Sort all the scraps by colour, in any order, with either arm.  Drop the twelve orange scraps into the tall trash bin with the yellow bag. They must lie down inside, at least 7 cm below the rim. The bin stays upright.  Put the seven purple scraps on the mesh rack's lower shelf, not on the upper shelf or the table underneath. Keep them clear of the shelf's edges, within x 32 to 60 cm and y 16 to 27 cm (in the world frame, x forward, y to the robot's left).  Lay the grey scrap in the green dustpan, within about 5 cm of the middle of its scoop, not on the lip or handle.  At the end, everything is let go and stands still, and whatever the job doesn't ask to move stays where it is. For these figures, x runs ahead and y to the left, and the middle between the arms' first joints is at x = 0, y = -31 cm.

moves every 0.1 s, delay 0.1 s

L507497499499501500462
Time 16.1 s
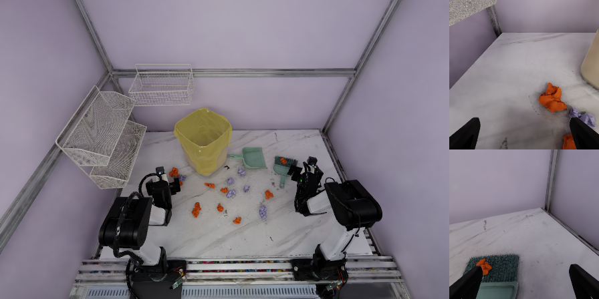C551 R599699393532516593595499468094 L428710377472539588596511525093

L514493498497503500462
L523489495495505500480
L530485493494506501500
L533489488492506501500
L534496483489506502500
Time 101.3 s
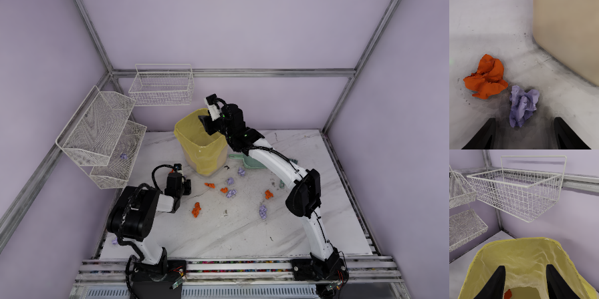C551 R479641414436521574575499566043 L448724381499566575600501501059

L500494518505501499500
L499494518505501499500
L499494515505501499500
L498494512504501499500
L498495509504500499500
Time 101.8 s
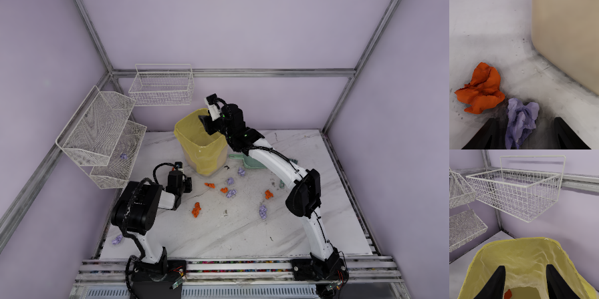C551 R480641414436521574576499565043 L449725385499564576600501501059

L498494508503500500500
L498494507503500500500
L498494507
L498495506
R501497500 L498495506
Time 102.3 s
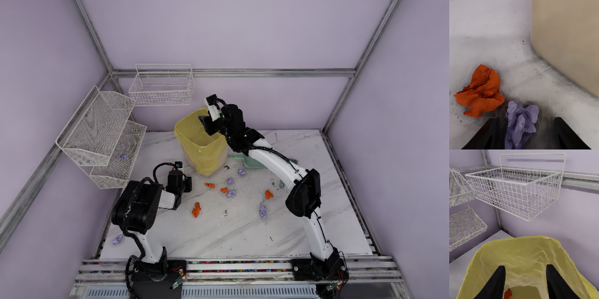C551 R480642414436521574576499565043 L449725386499564577600500501059

R501496500 L499496504
R500496499 L500496504
R500497499 L501497502
R500497499 L501498501
R501497500
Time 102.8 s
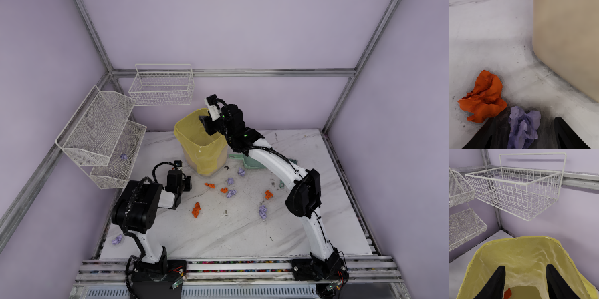C551 R480642414436521574576499565043 L448724387499562578600501501059

R500497500
R500497499
R500497499
R500497500
R501497500
R500498500
R500497499
R500497499
R500498500
R500498500
R500498499
R500498500
R500498500
R501498500
R500498499
R502494486498501498530 L500501500500500500460
R505491472494503497530 L500501500500500500460
R510489461491505495516 L500501499500500500466
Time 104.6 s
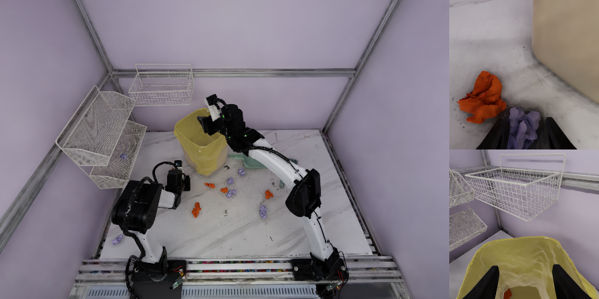C551 R480642414437522574576499565065 L448724387499562578600501501032

R510490452489505494500 L500501499500500500485
R511498451488506493500 L499501499500500500485
R513512455486507491500 L500501498500500500485
R513526458484508489500 L492490501499508500490
R512533459483508488500 L485478504497515500490
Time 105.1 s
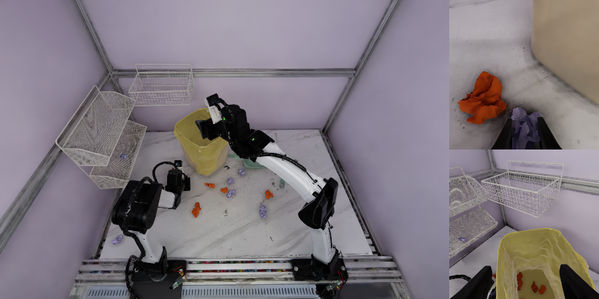C551 R483631396440528575579502562073 L448724387500562578600500500022

R510540459482509488500 L477468502494519505490
R509542459482509488500 L479460501492522510490
R508546462482509488500 L487467492488523516490
R507550465482510488500 L488481481483522519490
R506554469483510488500 L489492473480519522490
